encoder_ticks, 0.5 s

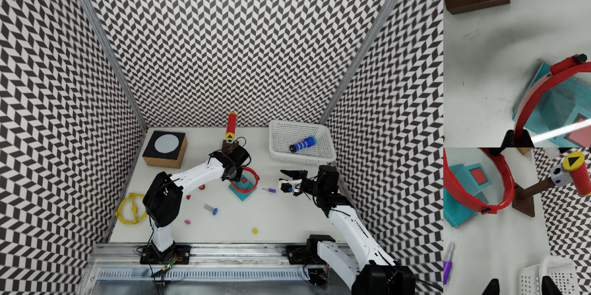R joints -2 52 29 -11 -42 -84, 280 -200 171, 64 64 -42, 61 -9 79, 37. L joints -46 105 83 -47 -11 -26, 322 22 109, 38 -13 -92, -31 -95 1, 7. Camera -118 68 881, 62 0 -79, 0 -100 0
2024,2644,2383,1926,1569,1087,37,1526,3244,2997,1518,1918,1754,7

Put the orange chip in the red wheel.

2024,2644,2383,1926,1569,1087,39,1524,3247,3002,1513,1914,1753,28
